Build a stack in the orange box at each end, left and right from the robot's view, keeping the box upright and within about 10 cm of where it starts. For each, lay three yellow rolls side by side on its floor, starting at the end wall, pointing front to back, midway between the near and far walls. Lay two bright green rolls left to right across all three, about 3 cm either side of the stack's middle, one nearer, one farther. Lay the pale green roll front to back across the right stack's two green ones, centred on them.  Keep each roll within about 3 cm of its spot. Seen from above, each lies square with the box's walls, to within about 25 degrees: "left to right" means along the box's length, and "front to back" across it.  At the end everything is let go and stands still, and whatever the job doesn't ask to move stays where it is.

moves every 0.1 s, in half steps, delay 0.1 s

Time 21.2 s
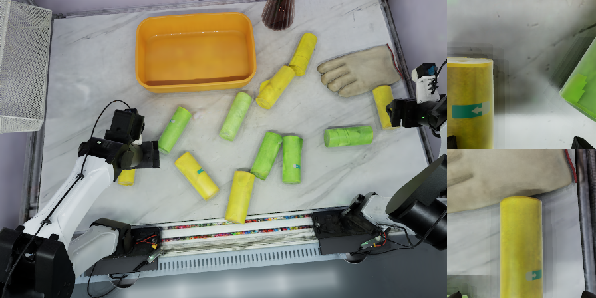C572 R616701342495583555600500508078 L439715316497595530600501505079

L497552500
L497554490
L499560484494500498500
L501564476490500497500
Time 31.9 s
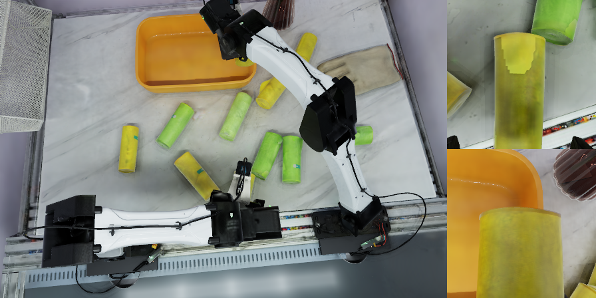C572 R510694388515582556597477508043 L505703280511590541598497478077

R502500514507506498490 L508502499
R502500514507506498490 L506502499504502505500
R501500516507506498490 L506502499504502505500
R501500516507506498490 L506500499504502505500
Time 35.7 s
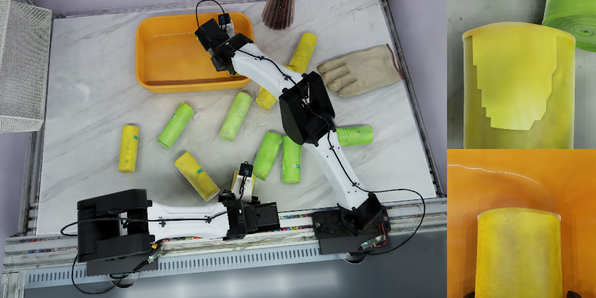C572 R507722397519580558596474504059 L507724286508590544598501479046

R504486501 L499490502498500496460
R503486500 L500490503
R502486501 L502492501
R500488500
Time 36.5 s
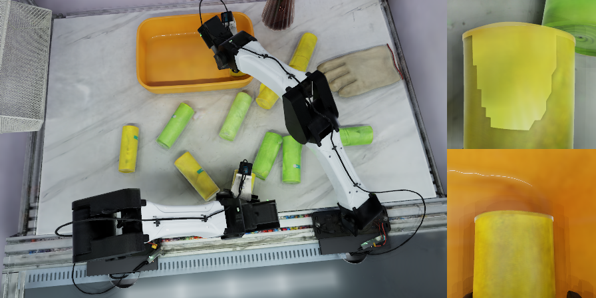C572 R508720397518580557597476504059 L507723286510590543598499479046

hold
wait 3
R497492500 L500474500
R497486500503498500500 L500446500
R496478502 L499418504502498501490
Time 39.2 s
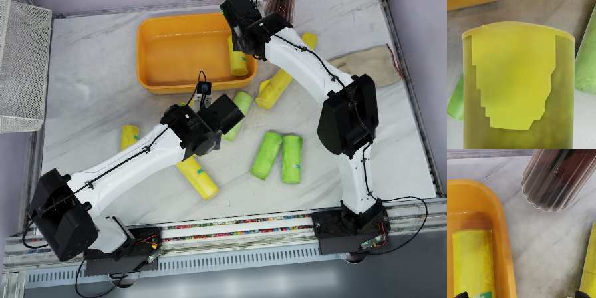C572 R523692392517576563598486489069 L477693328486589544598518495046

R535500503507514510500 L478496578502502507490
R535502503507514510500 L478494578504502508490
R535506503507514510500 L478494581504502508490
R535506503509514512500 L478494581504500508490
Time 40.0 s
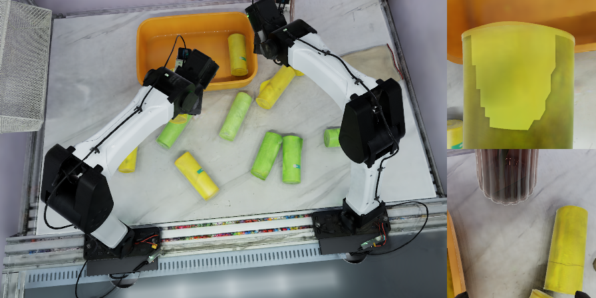C572 R537693389521576562597490478069 L465693348478588542597525499046

R531516505507514510500 L473496584504498508490
R531518505507514510500 L468496581505498511490
R531518505507512510500 L465496581505498511490
R530522502509512512500 L464496583505498511490
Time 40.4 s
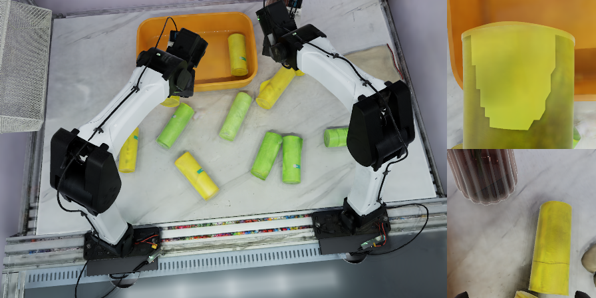C572 R543695387524576561596492472069 L459693360474587542596528501046

R528522503509512512500 L462496582505498511490
R525522506509512512500 L461498580503498512490
R512516511510510510500 L474500555502498511490
R510518510508508509500 L477504552500498510490
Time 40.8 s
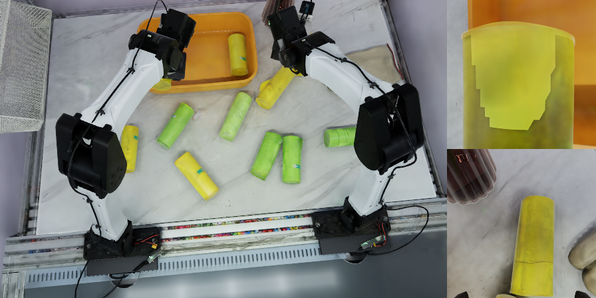C572 R550698386526575561594495466069 L453692372470585543595531503046

R508518509508508509500 L478504546500498510490
R512518507508508509500 L478504551501498508490
R508514509507508508500 L480506537501498508490
R506512509507508508500 L484508533501498508490
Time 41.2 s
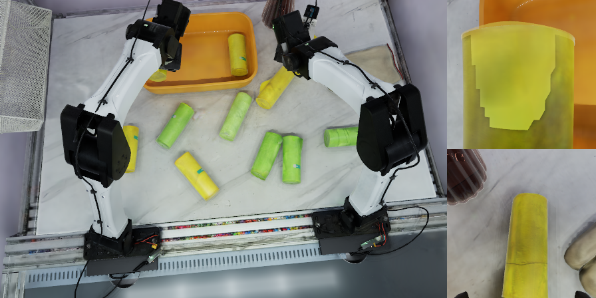C572 R552700385527575561593496464069 L450693377468585542594533504046

R503512510507506508500 L488510531502498507490
R504514508507506508500 L491510533502498507490
R505514506505506506500 L488510533504498505490
R504512508505506506500 L488508533504496505490
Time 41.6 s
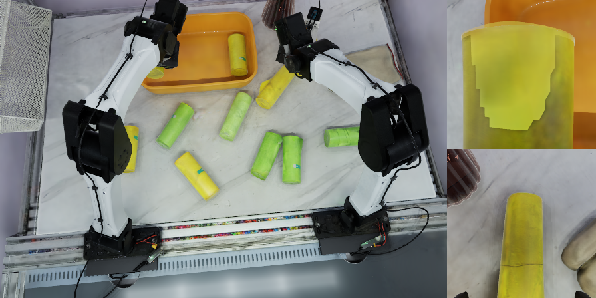C572 R553701385527575561593497462069 L448694379467585541594535504046

R501512508505504506500 L489506532504496505490
R502512507505504506500 L491506533504498505490
R502512507505504506500 L493506527504498505490
R498510509505504506500 L495508521
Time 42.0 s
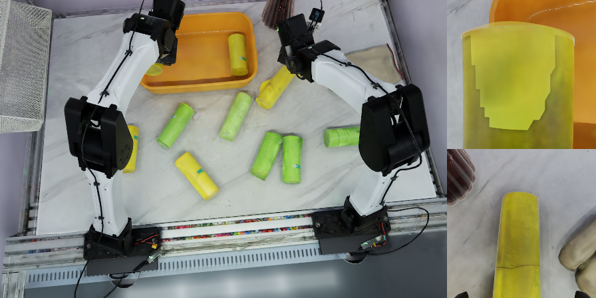C572 R554702385528575561592497461069 L447695382466584541593536504046

R496508509505504506500 L497506518
R496508509505502506500 L499504519
R496508509504502505500 L499504519
R496508509504502505500 L499504519
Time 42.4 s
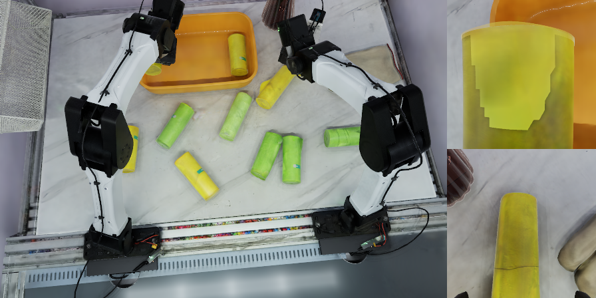C572 R554702385527574561592498461069 L446695382465584542593536504046

R495506506504502505500 L499504514
R496508505 L498500509
R499510502 L500496507
R500508500 L501494506
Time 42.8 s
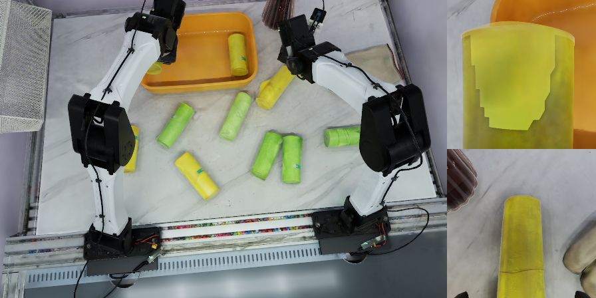C572 R554702386526573563592502460069 L446696383464583542592538505046

R500508500 L502496504
R500508500
R501508498
R501508498
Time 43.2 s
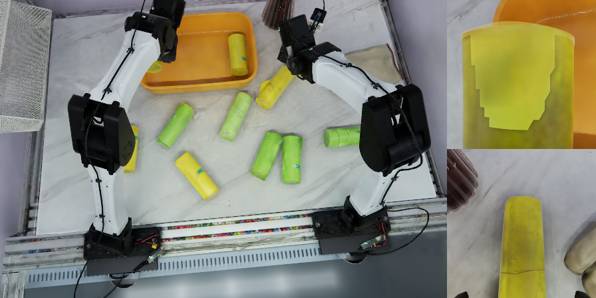C572 R554702386526573563592502460070 L446695384464583542593538506046

R501508498
R501508498
R500506500
R500506500
R500506500
R500506500
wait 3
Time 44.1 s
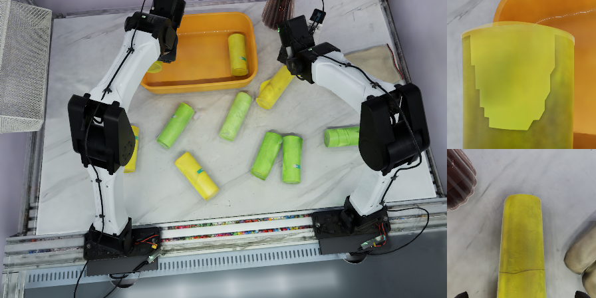C572 R554703386526574562592501460070 L446695384464583542593538506046

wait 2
R505512514500500500508 L502522511
R513526527500500500508 L504544525
R514538538500500500505 L504564532
R512540544 L502572534
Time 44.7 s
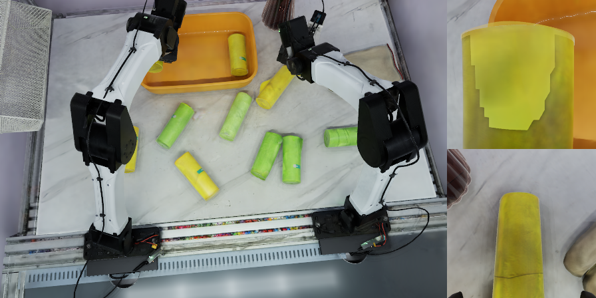C572 R556708388528575560591500458077 L447700387464583542592538505046

R505534541506498502500 L501570528
R497530538509496502500 L499568524
R493528530510496503500 L498566516
R492532521509498502500 L497570508
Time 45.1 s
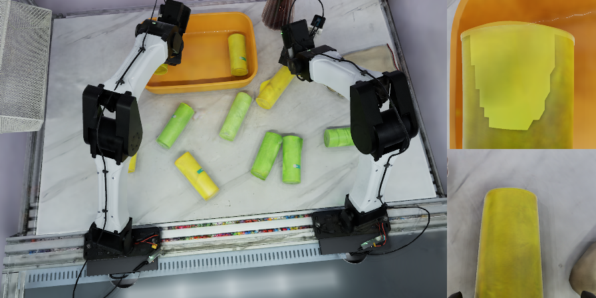C572 R558716392528575560591499458077 L447710391464583543593537506046

R493524512506498502500 L494556501
R497526508 L491546498
R496524505 L485540497
R496518505 L485532497
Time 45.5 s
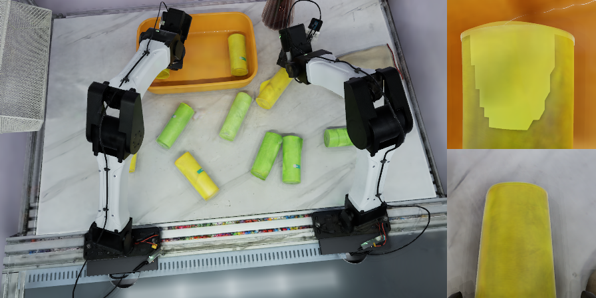C572 R557721393527574561591501459077 L447717391464583543593537506046

R498522503 L486528495
R498522503 L489524495
R500524500 L492526491
R498520499 L493524490
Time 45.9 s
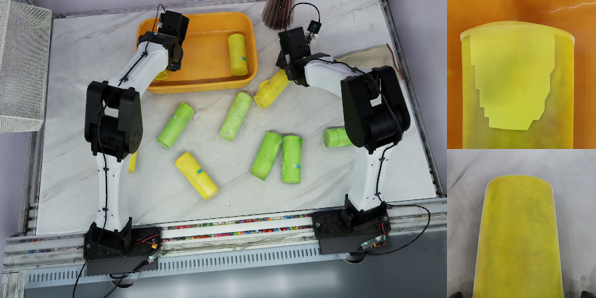C572 R557723394527574562591502459078 L445719392463582544592537507046

R500512497 L494520491
R501508496 L496516492
R502502494 L497514490
R502496494 L495514489
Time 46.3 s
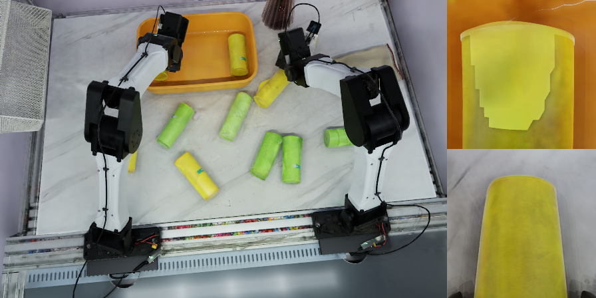C572 R557723394527573563591502459078 L445719392463582544592537507046

R502492494 L495512489494500498490
R502492494497498498460 L495514489494500498518
R501492496497498498460 L495512489494500498518
R503500490495498496460 L495514489494500498516
R505508484491498496460 L495512489
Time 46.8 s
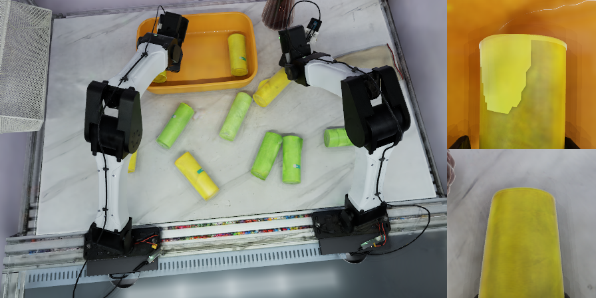C572 R556721395526572564591504459043 L445719392463582544592537507062

R505508484491498496460 L498512489493502500500
R505508484491498496460 L500512490
R505508486492498497460 L501512488
R505506486494498495490 L502510491
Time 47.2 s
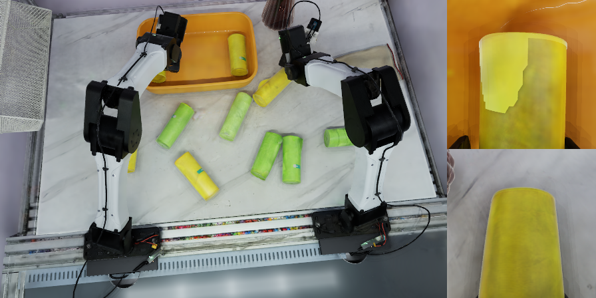C572 R556721395526572564591504459043 L445720392464583543593537507062

R504506488495498496490 L500508493
R504506488494500498490 L501506496
R504506488 L500504497
R504506488 L501504498
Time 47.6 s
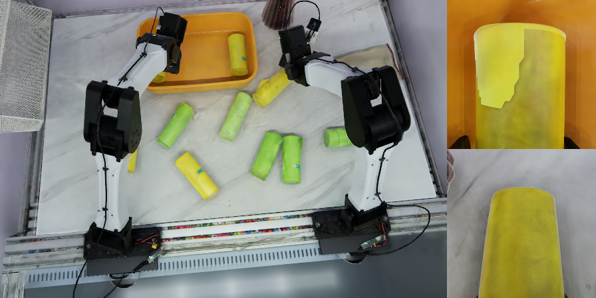C572 R557721395526572564591503460043 L445720391464583542593537506062

R503506490
R502506491
R502506494
R501506496
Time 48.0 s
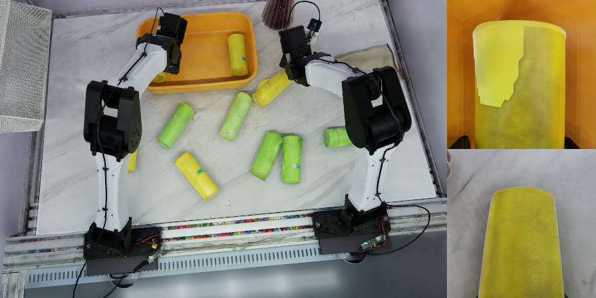C572 R557721394526573563591502459043 L445721391464583542593537505062

R500506497
R500506497
R500506497
R500506497
R500504497
R501506498
R501504498
R501504498
R500504497
R500504497
R501504498
R501504498
R498486499503500500490 L502484501506500499500
R500466500507500500490 L506470502508502499500
R501436498512500501490 L509436502514504498500
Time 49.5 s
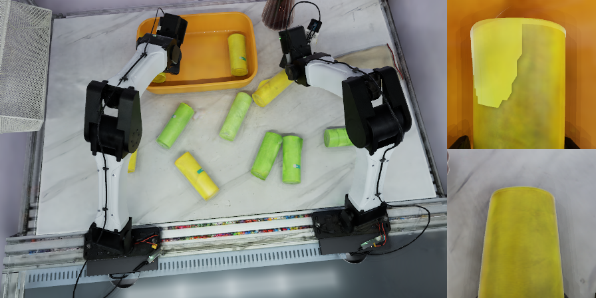C572 R557721393527573563591502459043 L444721391464583542593537505062

R502408501518500503490 L509404502520506497500
R498380503526500505490 L507366500525508496516
R494358508537500507490 L508336503533510492516
R484334515543500509490 L502340487530508490509
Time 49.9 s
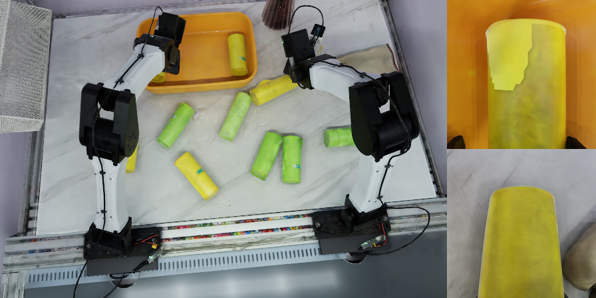C572 R560718385529577557591496459043 L445712389466581547593536505078

R478348533545500510490 L498384489522506491500
R474346533546498509490 L498410476513504489500
R464358536538494506490 L496438458505504489500
R456356537533490502490 L490444436501504488500
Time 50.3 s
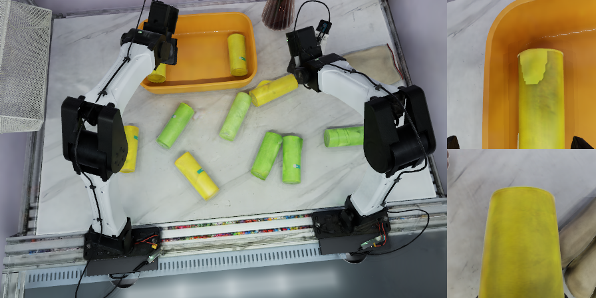C572 R559708381527575560592499461043 L445699386470579553594533505078

R458368546533492502490 L491442451503504490500
R450366555536492502490 L489438455507502488500
R444368553536490502490 L486446448507502488500
R451376553536492502490 L489462455504502491500
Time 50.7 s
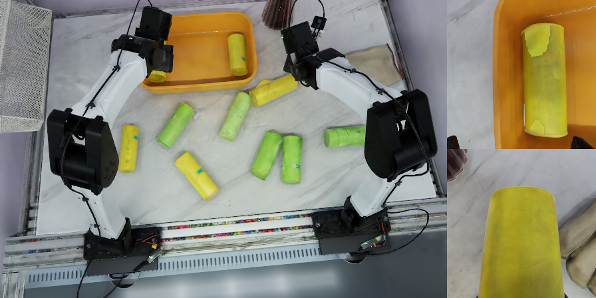C572 R554703380525577559594495466043 L443695376473582551595530503078

R444382553535492503490 L488460452505502489500
R441388551533492502490 L489458447507502488500
R429392550532490501490 L485464429505502486500
R421402551530488500490 L483460428506502485500
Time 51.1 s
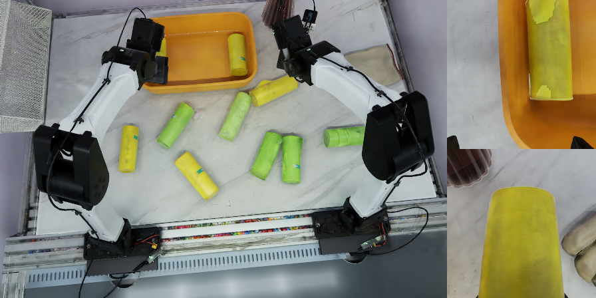C572 R546696381522576561596494473043 L440694365477584549597526502078

R420418548527488497490 L485462429506502485500
R421426546525488496490 L485470429506502485500
R421426546527488497490 L486476428503502485500
R420424545527488500490 L486478425503502485500
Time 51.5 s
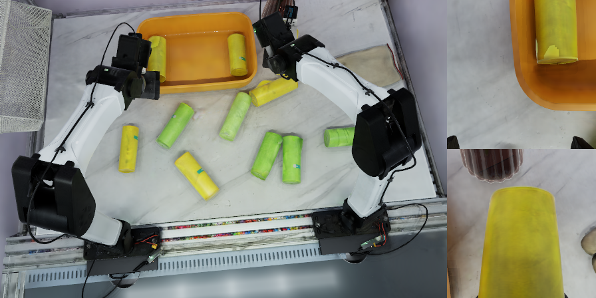C572 R537695380521577560597488481043 L437693354481585548598521501078

R418422547527488500490 L486476428503502485500
R417424546527490500490 L486480425503504485500
R417426546527490500490 L488486425501504486500
R416430543527488500490 L488492425501504486500
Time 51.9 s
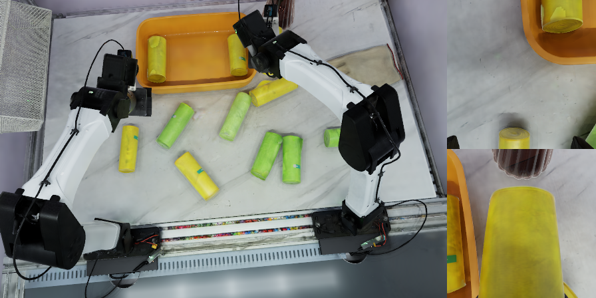C572 R527694381520578559598484489043 L434692342485587547599516502078

R416432540527488500490 L490500426501506486500
R415434542526488502490 L488506425501506486500
R415436542526488502490 L490514426499506487500
R413438540526488502490 L492518430501506486500
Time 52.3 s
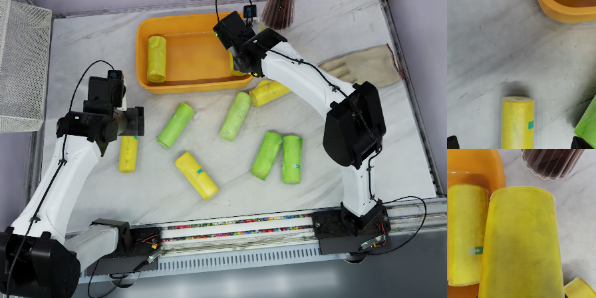C572 R516695380519578559598478498043 L431696328491589545600510501078

R419440540526490502490 L495522439499506487500
R424442539528490503490 L498520449501506488500
R434444539528492506490 L501514461503508490500
R450442538528496509490 L502504477504506491500
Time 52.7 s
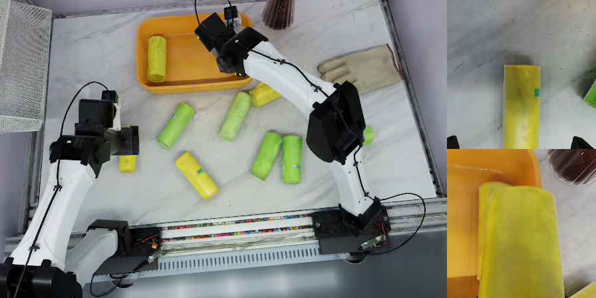C572 R509696380519579559596474504043 L429700320494590542600506500078

R453440540528498509490 L503502482506506492500
R454440543530498510490 L503502485506506492500
R449442542531496512490 L503506485505506494500
R450444541531496512490 L503502490506504495500
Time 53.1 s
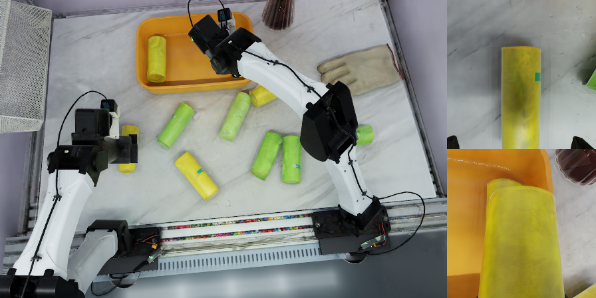C572 R507697380520579559596472506043 L428703317497591541600504500078

R450444541531496512490 L504500491508504493500
R449444542531498512490 L503498492508504493500
R448442544531498512490 L502498494509504494500
R451440543529498514490 L504496498509504494500
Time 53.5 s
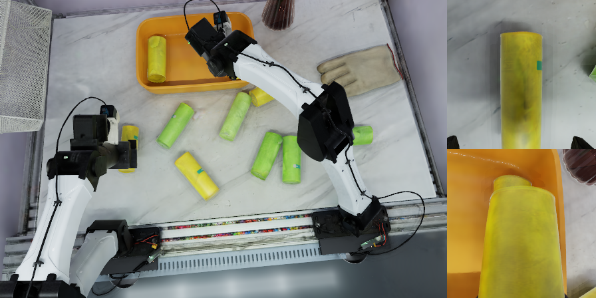C572 R505698380520579558595470508043 L428705314498592540600502499078

R458436541531498515490 L506494499508504496500
R462436542531500515490 L505488506510504497500
R462436542531500515490 L505486506510502497500
R462434542531500515490 L505486506510502497500
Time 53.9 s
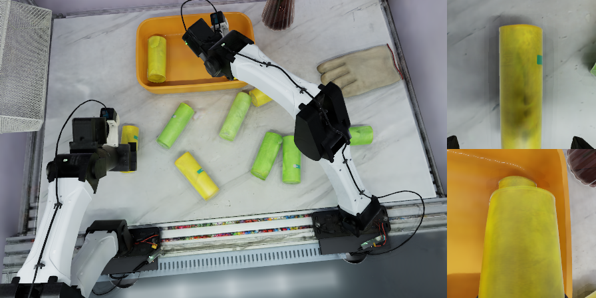C572 R504699380520579558595470509043 L428706313499592540600502499078

R463434540531500515490 L504486508510502497500
R464442538528500516490 L505490506508502496500
R471456533524500515490 L504494505
R478468526518500513490
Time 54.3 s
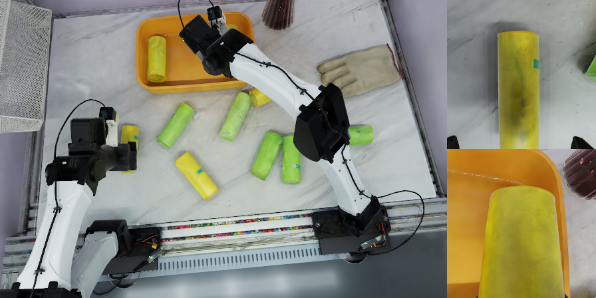C572 R501693383518574565596471507043 L429704314501590543600500498078

R484478518512500511490
R489484512508500509490
R492488507505500506490
R498490503
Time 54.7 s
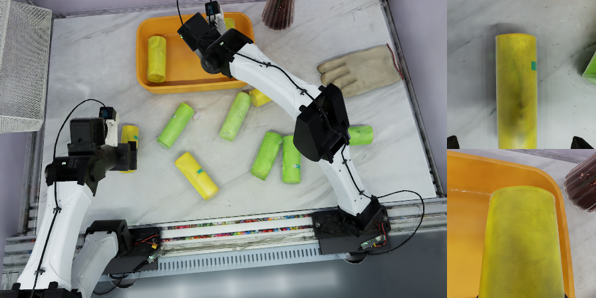C572 R499692385515571568597474505043 L429704314501590544600500498078

R500494500
R501494498
R502496497
R502496497
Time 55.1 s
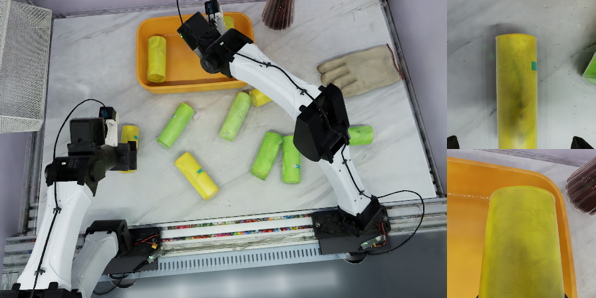C572 R499691385515571569597475505043 L429704314501590544600500498078

R502496497
R502496497
R502496497
R502496497
R502496497
R502496497
R493516510 L499514512
R483534523 L499526524500498500500
R475556534 L501540533
R471578543 L501544536
R475608541495500496490 L500544534504496501500
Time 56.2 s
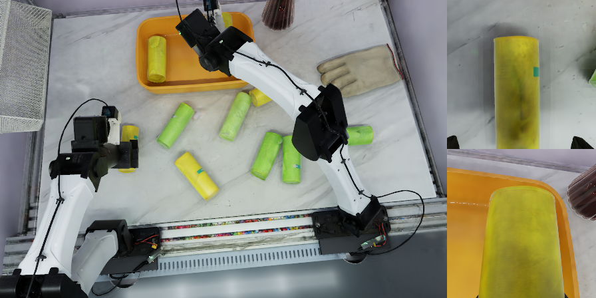C572 R496691388513569571597477505043 L429710317501591541600500498078

R478622536494500495490 L501544533506496502500
R480618530495500496490 L501544526506496502500
R481608529 L500544520504496501500
R487582525 L500528517506496502500
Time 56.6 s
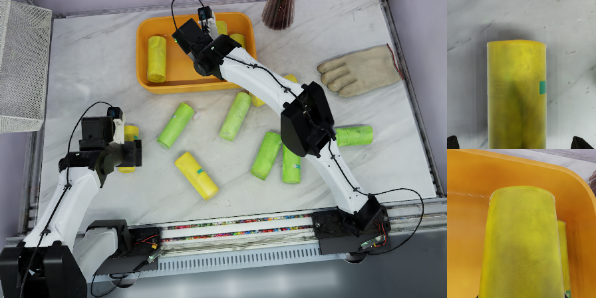C572 R494704391514571569597475506043 L429718319501591542600499498078

R493584520 L499524514504496501500
R501592513 L499520514504498501500
R505594511494500498490 L500520510
R511590508492500497490 L501524506
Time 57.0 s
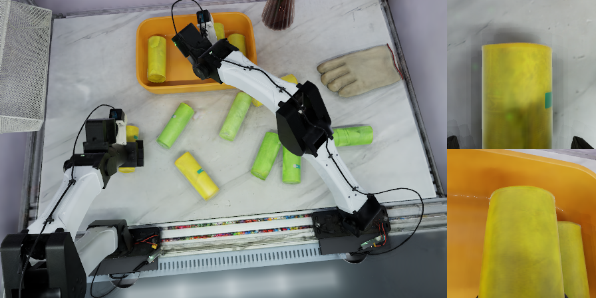C572 R493709392513570570597476505043 L429721320501590543600499499078

R515582511494500498490 L501522506
R513574509 L502520504
R511568508 L501518506
R508556509 L501518506
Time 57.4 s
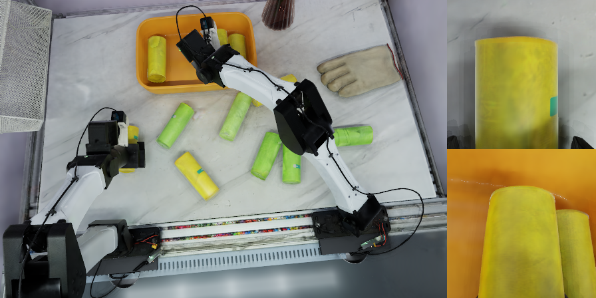C572 R495714392514570570597475505043 L429724321501590543600499499078

R504552508 L500516503
R504546505 L502508501
R501536508 L501502498
R501534506 L501496496
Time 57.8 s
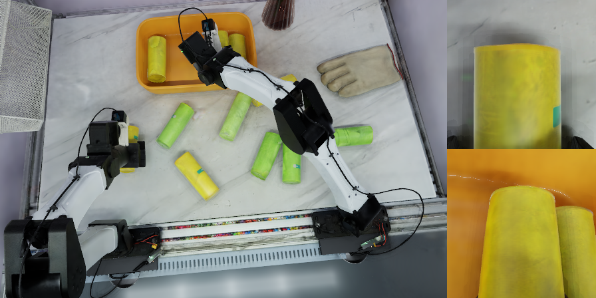C572 R495716393514570570597475505043 L429725321501589545600500499078

R502534504 L501490496
R502534504 L501488496
R502534504496500499518 L501488498497498500460
R502534504496500499518 L500490503500498500460
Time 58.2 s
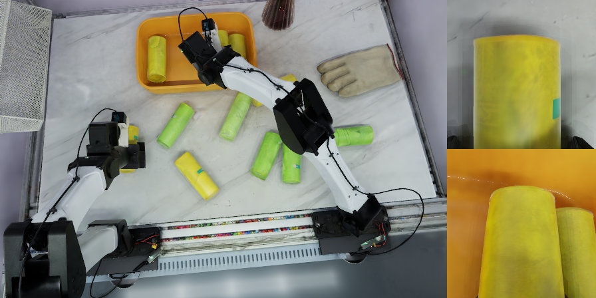C572 R495716393514570570597475505044 L429725320501590543600500499060

R504534505496500499516 L501490506502498501460
R504534505 L501488508502498501460
R503534502 L501490508502498501462
R502534501 L501490508502498501462
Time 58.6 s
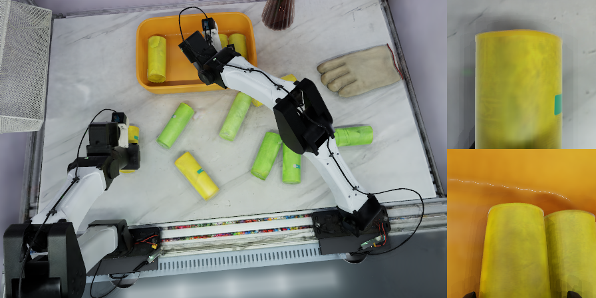C572 R495716394514570570597476505059 L429724320501590543600500499039

R501532498494500498500 L500492510503498500462
R502528497495500496500 L500494507
R502518497 L499496504
R503504500
